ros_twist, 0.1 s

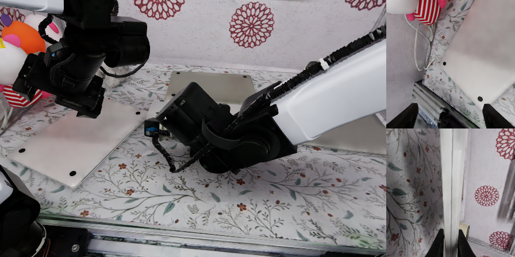R 241 15 124, 90 10 -42, 42 -1 91, 16. L 196 297 174, 24 61 -75, 25 -79 -56, 81. Camera -149 22 431, 76 3 -65, 7 -100 4

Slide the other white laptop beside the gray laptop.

right_twist: {linear: {x: 0.000, y: 0.039, z: -0.008}, angular: {x: 0.26, y: 0.06, z: 0.07}}
right_gripper: {position: 0.000}
left_twist: {linear: {x: 0.000, y: 0.000, z: 0.000}, angular: {x: 0.00, y: 0.00, z: 0.00}}
left_gripper: {position: 0.082}
